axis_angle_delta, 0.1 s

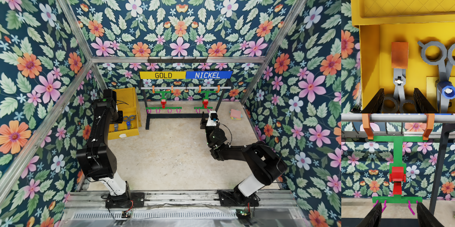R 412 -164 238, 99 0 16, 0 -100 1, 49. L 371 388 219, 30 22 -93, 20 -97 -17, 38. Camera -117 68 886, 63 -1 -77, -1 -100 0

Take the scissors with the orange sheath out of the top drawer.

right position: 0.0 0.0 0.0; rotation: -0.01 0.80 0.60 0.1; gripper: 5.1
left position: -0.3 0.4 0.2; rotation: 0.03 1.00 0.07 0.7; gripper: 3.8
